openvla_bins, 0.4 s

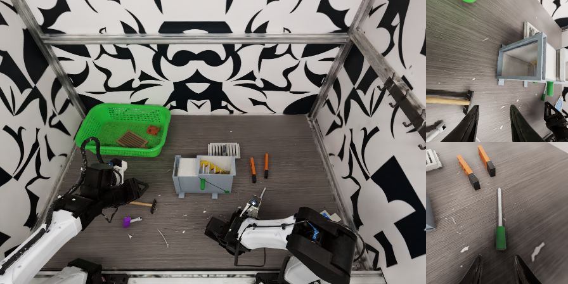R 136 261 864, 40 -20 90, 87 38 -30, 33. L -243 160 822, 47 -1 88, 80 -43 -42, 34. Camera 884, 1 -62 -79

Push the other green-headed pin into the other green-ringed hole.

129 128 128 128 127 127 97 128 128 128 128 128 128 97
